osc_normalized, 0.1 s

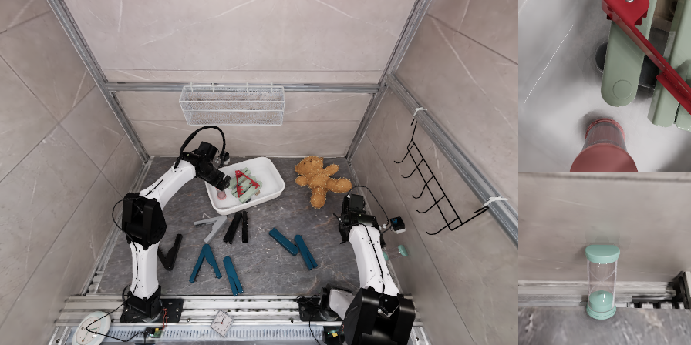R 178 -486 173, -1 -82 -58, -100 0 2, 31. L 477 115 130, 36 -23 -91, -55 -83 -1, 91. Camera -114 -56 884, 65 -1 -76, -1 -100 1

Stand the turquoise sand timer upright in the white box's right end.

[0.000, 0.000, 0.000, 0.000, 0.000, 0.000, 0.34, -0.032, 0.016, 0.061, 0.005, 0.009, 0.000, -1.00]
